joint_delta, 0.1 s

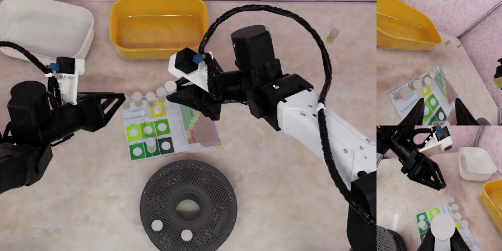R joints 24 105 75 -12 -48 -34, 375 4 188, 14 88 -45, 99 -16 -1, 19. L joints -9 97 38 35 41 -30, 394 131 126, 58 -75 -32, -41 -61 69, 41. Camera 20 -6 877, 38 -2 -92, -1 -100 2

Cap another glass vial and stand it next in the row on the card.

R498532433601498498481 L522529483658551558501
